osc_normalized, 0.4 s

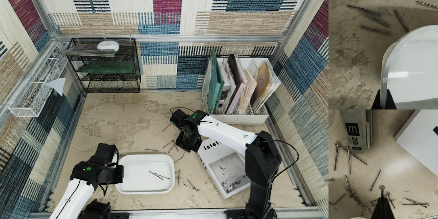R 276 -51 93, 3 5 -100, -50 -86 -5, 2. L 158 251 101, 28 -15 -95, -1 -99 15, 4. Camera -112 62 886, 62 -2 -78, -2 -100 0

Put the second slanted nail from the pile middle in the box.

[-0.339, 0.368, 0.309, 0.153, -0.080, 0.131, 1.00, 0.000, 0.000, 0.000, 0.000, 0.000, 0.000, 1.00]
